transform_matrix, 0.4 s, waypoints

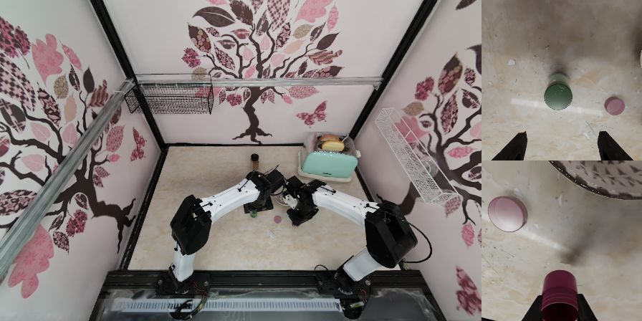R 223 -161 64, -3 1 -100, 43 -90 -2, 29. L 262 16 121, 19 0 -98, 16 -99 3, 64. Camera -124 72 885, 65 1 -76, 0 -100 -2
right matrix: 0.901 0.433 -0.029 0.223 0.433 -0.901 0.010 -0.161 -0.022 -0.022 -1.000 0.064; gripper: 0.029
left matrix: 0.967 0.163 0.194 0.262 0.166 -0.986 0.000 0.016 0.192 0.032 -0.981 0.121; gripper: 0.064

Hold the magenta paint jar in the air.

right matrix: 0.940 -0.321 -0.117 0.264 -0.300 -0.940 0.164 -0.173 -0.163 -0.119 -0.979 0.124; gripper: 0.022
left matrix: 0.786 -0.065 0.614 0.264 0.005 -0.994 -0.112 -0.016 0.618 0.091 -0.781 0.120
